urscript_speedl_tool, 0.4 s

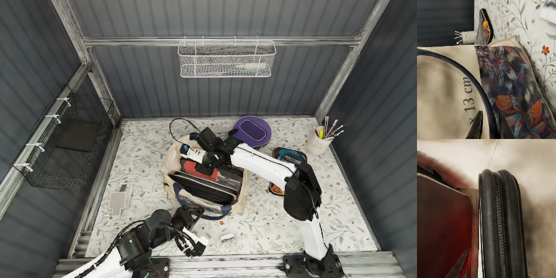R -39 755 468, -42 87 28, 32 -15 94, 39. L -34 743 269, 75 35 55, -33 93 -14, 15. Camera 893, 0 78 63, 100 1 0

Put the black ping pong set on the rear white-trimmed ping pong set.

speedl(in_tool([-0.002, -0.001, -0.001, 0.01, 0.00, 0.02]), a=5) # right
rq_move(255) # right
speedl(in_tool([0.000, 0.000, 0.000, 0.00, 0.00, 0.00]), a=5) # left
rq_move(255) # left
